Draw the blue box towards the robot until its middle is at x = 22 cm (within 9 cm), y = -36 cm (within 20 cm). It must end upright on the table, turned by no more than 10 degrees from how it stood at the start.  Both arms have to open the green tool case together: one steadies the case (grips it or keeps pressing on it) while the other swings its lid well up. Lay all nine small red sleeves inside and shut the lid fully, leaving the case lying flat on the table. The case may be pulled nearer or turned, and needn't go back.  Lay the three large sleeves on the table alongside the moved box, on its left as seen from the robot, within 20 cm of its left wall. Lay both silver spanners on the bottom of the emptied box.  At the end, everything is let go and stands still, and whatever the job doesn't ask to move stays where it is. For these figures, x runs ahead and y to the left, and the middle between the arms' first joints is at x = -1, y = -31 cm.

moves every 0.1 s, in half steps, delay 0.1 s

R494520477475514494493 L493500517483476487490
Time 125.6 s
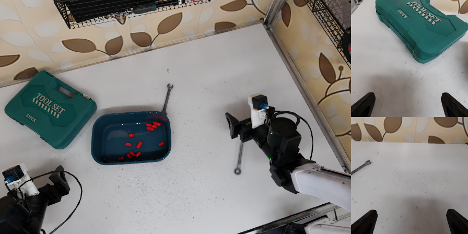C568 R553673325467541585594502535094 L405679278480556581594487532094

R489542455449526491493 L484500533466452473490
R463518449444528491489 L481472584469444470482
R453490454450530493492 L480460613473444471487
R444484451450530493487 L478486619471446472481
R442486445449530491491 L479510617469448472487
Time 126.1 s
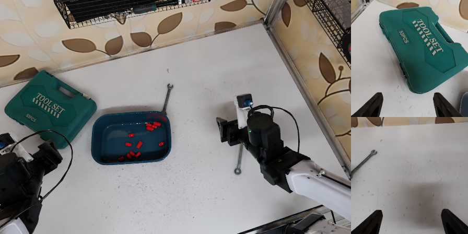C568 R542672319474560576596507528077 L403669298471564572583480551069

R431490437445530489485 L477532608466450473484
R422500432441530486489 L478542598467452477490
R412508431440528486484 L484540585468456480486
R406508432440526484489 L492536575472460483491
R402502445450524487485 L502530561473466486490
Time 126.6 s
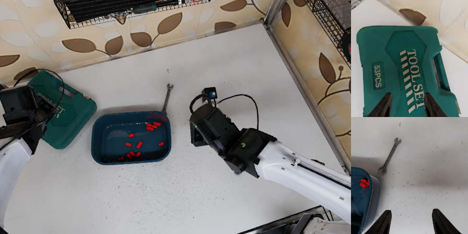C568 R517665311480580556598513517053 L398669328465575556564476573045

R399496455457520489490 L510526549474472488494
R419496465469516493490 L512514550486480492493
R437498474476510495495 L512504556497486497500
R477504480483508495500 L508510528496490499500
R498508485487506494500 L504520501492492500500
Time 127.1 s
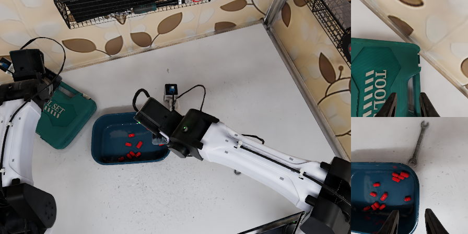C568 R495662307483589542599515508036 L399666347463576553554472579034

R510508486492504493500 L502530480485492500500
R507506490494504494500 L499524483489494501500
R504504493495502494500 L499520489491496501500
R502504494 L499520491493496502500
R502504494 L500518492493496502500
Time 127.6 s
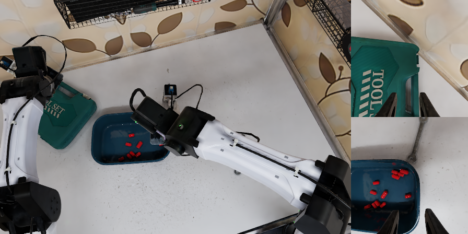C568 R495663306486591539599513505036 L399667346462578550552474581034

R502504494 L501512496
R501502496 L502506499
hold
L500494500
L499494502
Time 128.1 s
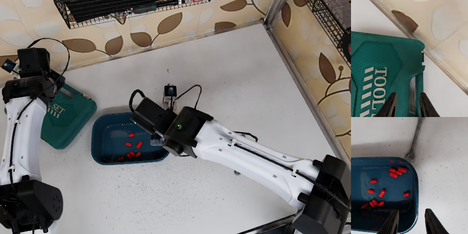C568 R496663305488592538599511505036 L399670346461579547551476583034

L499494502
L499494502
L499494502
L499494502
L499494502
L499494502
L499494502
L499494502
L499494502
L499494502
L499496502
L499496502
L499496502
R491522510505502506500 L517494541522502490500
R482544518507502511500 L536492580542502479500
R492570514505502506500 L543512584542502479500
R504588507500502500500 L549542571533504481500
R511580504497502495500 L538580534510506486500
R515568500497502495500 L524606503492506491500
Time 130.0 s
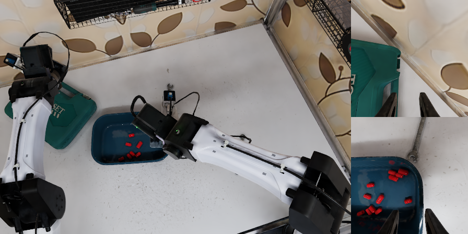C568 R494673306486591539599514505036 L403667356465570562549457576034

R512540502 L504594472477506499500
R511524504 L495574455471506506500
R509514505 L489554447465508512500
R511514504 L486536443461508519500
R513516500 L485532433453508525500
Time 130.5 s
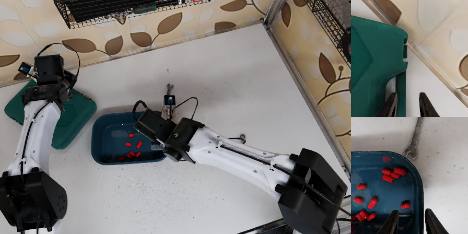C568 R494677306486591539599513505036 L405678354466575558551463578033

R515516500 L483532426449508528500
R513514500 L480538429449508528500
R508510500 L480542429450506527500
R506504502 L482544434456504522500
R504504501 L484550443461504517500
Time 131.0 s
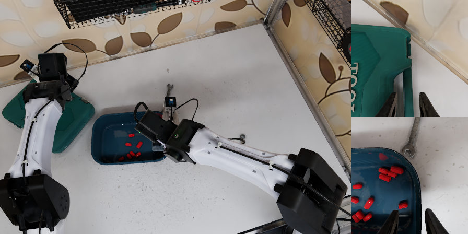C568 R495679305487591538599513505036 L405677348458578547559484579033

R504502501 L487552452467502511500
L493550460473502506500
L496550465476502503500
L497550468477502501500
L497550468479502502500
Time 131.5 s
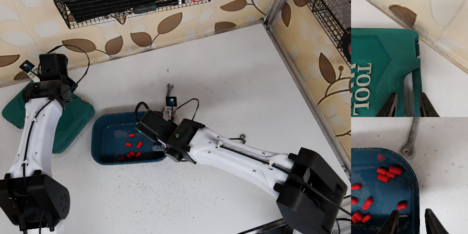C568 R495679305487592538599512504036 L403677345453578542559492580033

L497548468479502500500
L499548470479502500500
L502546473482502497500
L502544473483502495500
L504544474483502495500
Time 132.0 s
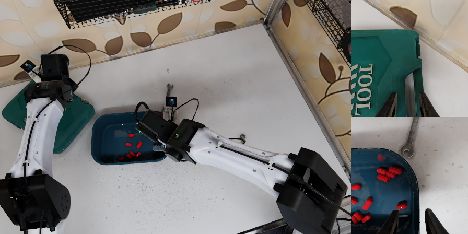C568 R495679305487592538599512504036 L402677345452577542560495580033

L502544473483500495500
L502544473483500495500
L492508491496494507500
L483472509506486521500
L489474524513484527494
L495478543518486529494
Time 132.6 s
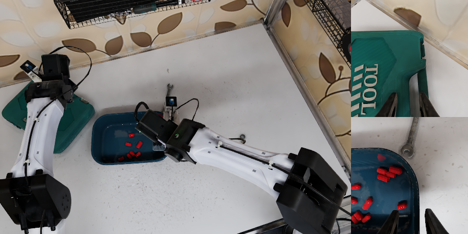C568 R495679305487592538599512504036 L401677344447575539558499581032

L508490542520490523495
L516498543522494517500
L511506526514496510500
L505514518511496505500
L502514513508496500500
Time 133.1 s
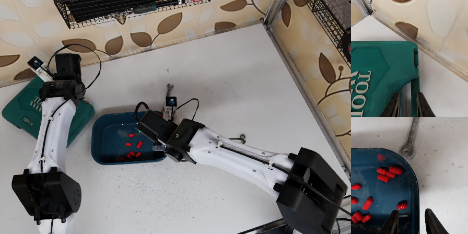C568 R495679305487592538599512504036 L401677349436566540555503583027

L503514511507498498500
L505514512507498498500
L505514512507498498500
L505514512507498498500
L505514510507498498500
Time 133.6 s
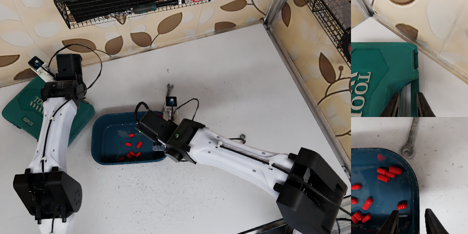C568 R495679305487592538599512504036 L401677349435565540555503584027

L506514508
L506514508
L506514506
L507514504
L507514504
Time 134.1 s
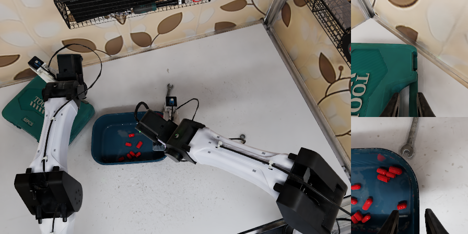C568 R495679305487591538599512504036 L401678350434563541554501584026

hold
L497496497
L499494498
L499494498
L499494498
L499494498
L499494498
L499494498
L499494498
L501494498
L501494498
L501494498
L499496498
L501496498
L499502502
L499510504502500501500
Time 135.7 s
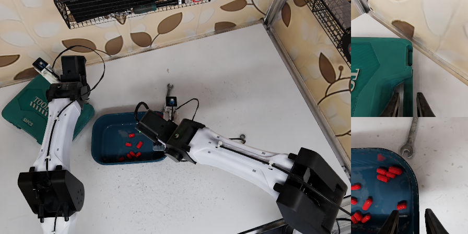C568 R495679305487592538599512504036 L403680351436564542555500584026

L499516504
L499524504500500500500
L496516501
L496514501
L496514501
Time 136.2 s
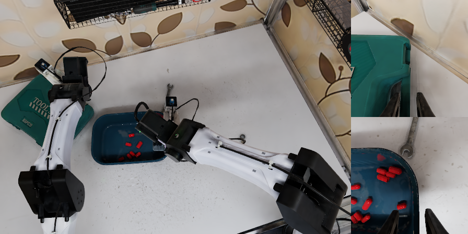C568 R495679305487592538599512504036 L403681351436564542555500584026

L496514501
L495514503
L495514503
L495512503
L495512503
L495512503
L495512503
L497512503
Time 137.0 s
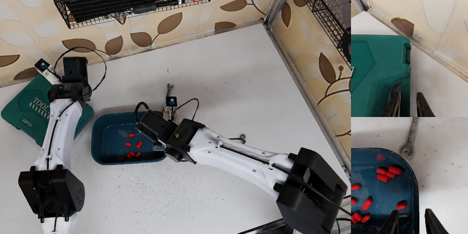C568 R495679305487592538599512504036 L403681351436564542555500584026

L498510501
L498510499
L501510498
L501510498
L501510498
L501510498
L501510498
L501510498
L501496502502502499500
L502482507
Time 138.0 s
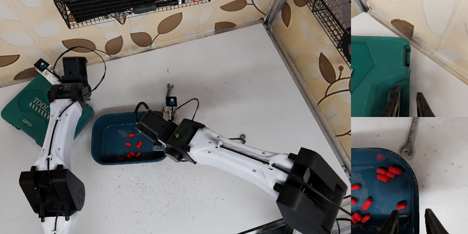C568 R495679305487592538599512504036 L402681351435563542554499584026

L499482496
L499482483496502499500
L500484481
L500482485
L499482489
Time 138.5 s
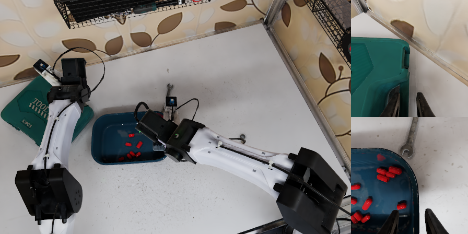C568 R495679305487592538599512504036 L402681351436563544555498584026

L499482489
L499482489
L499482489
L499482489
L499482489
L498482487
L496482484
L496482484
L496484484494500498500
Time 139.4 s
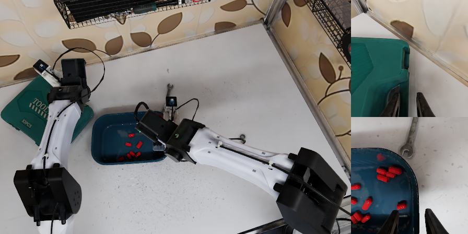C568 R495679305487592538599512504036 L402681351436562545555497583026

L496484486494500500500
L496484486494500500500
L496484486494500500500
L496484486494500500500
L496484486492500500500
L496484486494500500500
L496482486494500500500
L495482488
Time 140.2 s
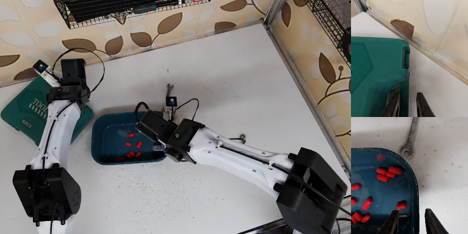C568 R495679305487592538599512504036 L402681351436563544555498583026

L495482488
L495482488
L495482488
L495482488
L495482488
L495482488
L495482488
L495482488
L493482488
L494482486
L494482486
L494482486
L493482488
L495482488
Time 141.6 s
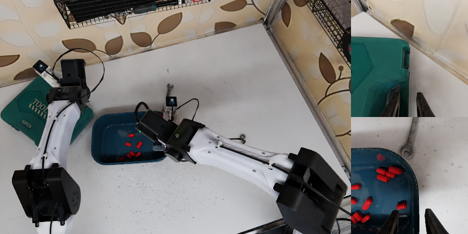C568 R495679305487592538599512504036 L402681351436563544555498583026

L493482488
L493482488
L495482488
L495482488
L496494493496500499500
L499504498495500496500
L499504496494500494493
L498506493492500493493
L499506491492500491494
L502504492492500491500
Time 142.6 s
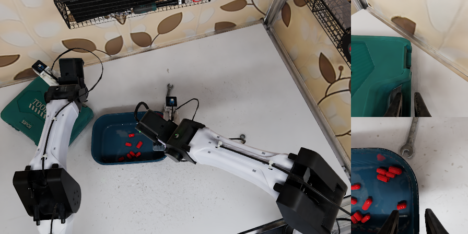C568 R495679305487592538599512504036 L402682350438566542556499583019

L502504494495498494500
L502502494
L502500494
L501500496
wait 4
R500500500500500500464 L501498496499498498482
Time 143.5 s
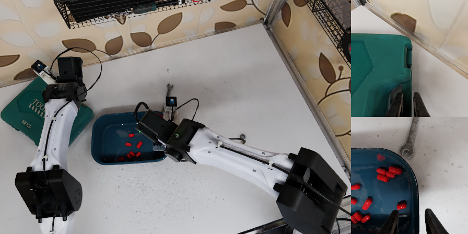C568 R495679305487592538599512504036 L402683350439568541556499583018

R500500500500500500464 L501498496499498498482
R500500500500500500487 L502498499501500498487
L502498499500500500487
L503498497500500500487
L503498497
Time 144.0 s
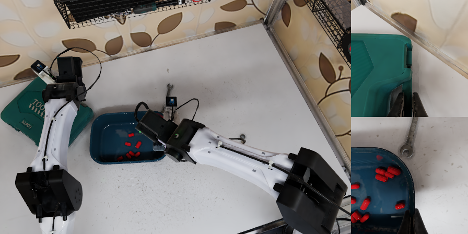C568 R496679305487592538599512504003 L401683350439568541555499583014

R514478490 L517482505509506499490
R528458477500502500497 L530464518520514498490
R550450459 L552462499520522498490
R572444442501504502497 L574458489518526497490
R584450430503504505497 L593460476518530497490
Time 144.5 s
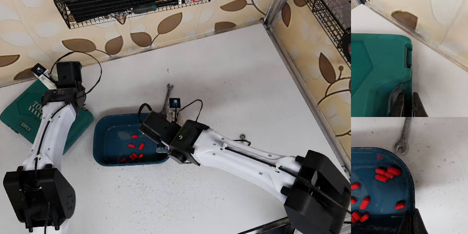C568 R500678302490592537599510504003 L403683346441568543559499581014

R581458426505502506497 L614458476516536496490
R579468426504502507497 L632460465514542496490
R579476426504504507497 L644462460514546496490
R581480426504504507497 L651464452512548495490
R582480429505506506497 L652464448510548495490
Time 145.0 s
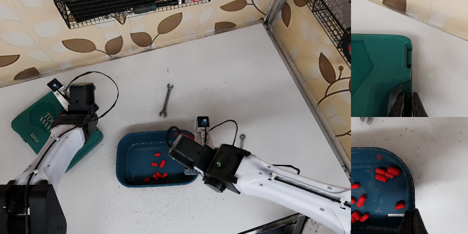C568 R519675286492593535600507503003 L419683333449568553572499570014

R577480432506504508497 L649468445510548495490
R577484434506506508497 L646470440508548494490
R567492439505504510497 L638472438506546494490
R558500447507504512497 L631476440506544494490
R544510459505504510497 L618478444504540493490
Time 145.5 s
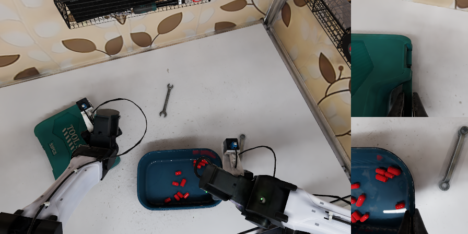C568 R535674272490593537600509504003 L440683317463568563586500551014

R533518468505504510497 L608480447504538495490
R526526477504502507497 L593488455502532494490
R525532478503500505497 L581494460499530496490
R512518489504502507497 L563494473499524496490
R508510494 L549494484499518496490
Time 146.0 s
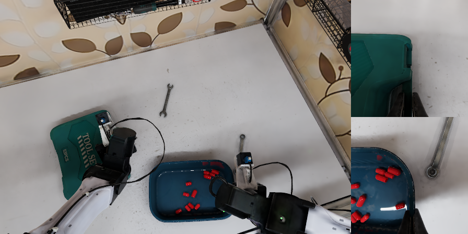C568 R542679266488592537599511503003 L453683308472568568593500538014

R506504495502500501529 L541494488499516496490
R506504495502500501529 L539494489499514496490
R507504496502500501520 L539494489499514496490
R507504498 L539494489499514496490
R504502499 L539494489499514496490
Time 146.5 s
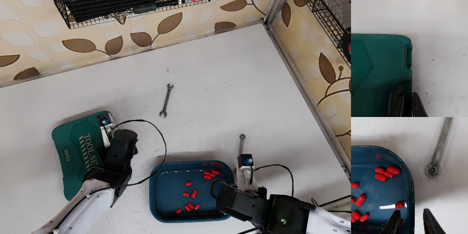C568 R543680265488592537599512503031 L454683308473568568593500537014

L538494491499514496490
R512464493497500495500 L539494489499514496490
R524432489493500488500 L539494489499514496490
R500408487492498491500 L539494489499514496490
R472404487490498497500 L539494489499514496490
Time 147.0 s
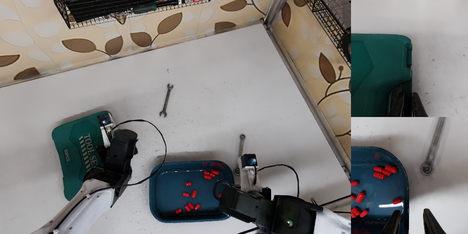C568 R544674264489592537599510503032 L454683308473568568593500537014

R431432473486490492495 L539494489499514496490
R397456460482484484495 L539494489499514496490
R388474457484482485500 L539494489499514496490
R398482463485486489500 L539494489499514496490
R444486477489494496500 L539494489499514496490
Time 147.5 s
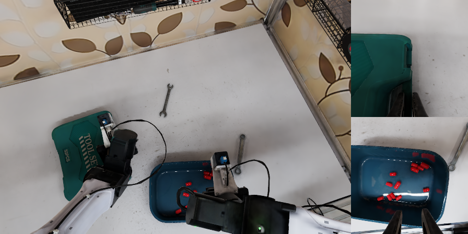C568 R525662261490594533599506512027 L454683308473568568593500537014

R477492485490498497500 L539494489499514496490
R502498488491500495500 L539494489499514496490
R502500488493500496500 L539494489499514496490
R499498489492500498500 L539494489499514496490
R497498491492500498500 L539494489499514496490
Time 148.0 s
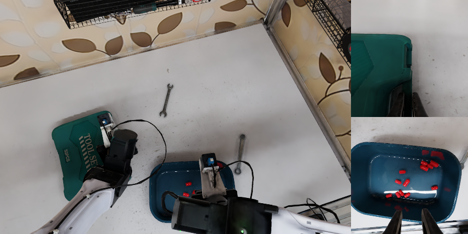C568 R521661259490594531599506513027 L454683308473568568593500537014

R498500493494500498500 L539494489499514496490
R499502496 L539494489499514496490
L539494489499514496490
L539494489499514496490
L539494489499514496490
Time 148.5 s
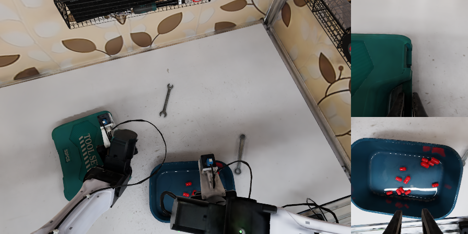C568 R520661258491595529599505513027 L454683308473568568593500537014

L539494489499514496490
L539494489499514496490
R442498532492484527495 L539494489499514496490
R385496563482468551495 L539494489499514496490
R364500603481466563493 L538494491499514496490
R360500616483468564495 L539494489499514496490
R364496617485468564494 L539494489499514496490
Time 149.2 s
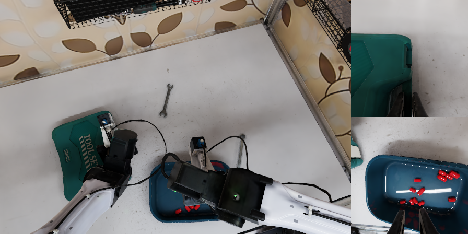C568 R511663269475595518596523515019 L454683308473568568593500537014

R365490620486470565500 L539494489499514496490
R371490620486472565494 L525492495500508487490
R376490619485472564495 L513492500501504482490
R378488618485474564495 L511476499504504474490
R378486618485476564500 L518462497508506467490
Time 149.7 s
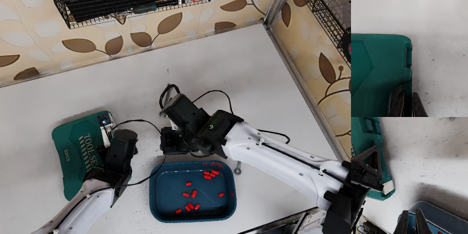C568 R491668296446584502583553515009 L454683308473568568593500537014

R383492623488480561500 L512448495510506461490
R386498628491484558500 L507434498515504458490
R390512600496488547494 L503426503517500463490
R393524570499490537494 L500424506520496468490
R406526521501490525500 L503434509520496475490
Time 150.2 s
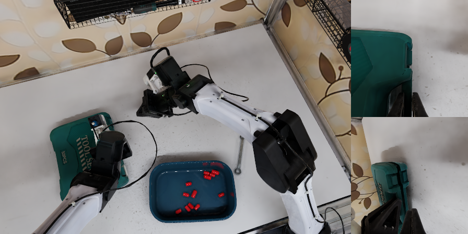C568 R470674322424565493564576511000 L453680305484572568593488534014

R409524489502488520500 L505442510518496481490
R436508476502488513500 L507446512517496484490
R457494483504490514500 L509446513517494484490
R477486499505494512500 L509448513517494484490
R486486506505496512500 L509448513517494484490
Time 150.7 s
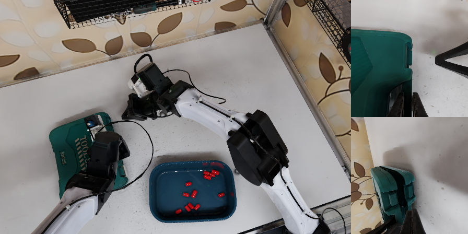C568 R458680321422561488560579513000 L452679305487571569593484534014

R489488507505498510500 L509450513517496486490
R489490507505498510500 L508458515516498490490
R492494506504498507500 L508466515512500495490
R495498503 L506474514511502499490
L505476516510502501490
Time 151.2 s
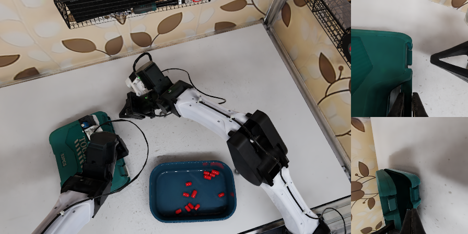C568 R457678322419558489556581515000 L452676305489570570590477537014

R502506501 L506478514510502503490
R502506501 L506480514510502503490
R504506501 L504480516508502502490
R504506499 L500480515508502502490
R502504499 L500480515508502502490
